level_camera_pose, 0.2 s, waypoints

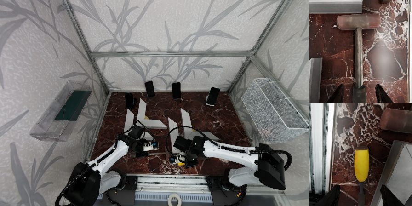R 169 816 200, -5 100 -1, -20 0 98, 58. L -61 823 253, 49 87 1, 4 -1 -100, 47. Camera 892, -2 79 62, 100 3 0
R542704300495600499480500598058 L485706313549587501504499400047

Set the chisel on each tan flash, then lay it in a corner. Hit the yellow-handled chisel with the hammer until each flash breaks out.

L485706313549587501504499400046
